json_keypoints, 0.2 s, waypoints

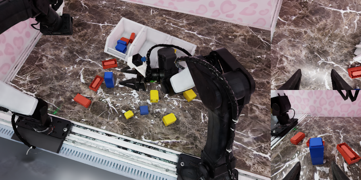R 248 67 73, -22 96 -20, 98 21 -5, 54. L 336 334 151, 38 12 -92, 29 -96 0, 51. Camera -93 -75 714, 42 11 -90, 27 -96 1
{"right": {"points": [274.1, -47.4, 96.8, 212.2, 59.7, 75.4, 284.2, 75.1, 71.4]}, "left": {"points": [290.2, 319.7, 261.1, 346.4, 299.6, 151.1, 325.6, 367.7, 151.0]}}

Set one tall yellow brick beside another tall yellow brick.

{"right": {"points": [260.0, -65.3, 108.8, 209.5, 45.0, 75.8, 283.1, 50.0, 64.4]}, "left": {"points": [290.1, 320.0, 261.1, 346.3, 299.6, 151.1, 325.4, 367.9, 150.9]}}
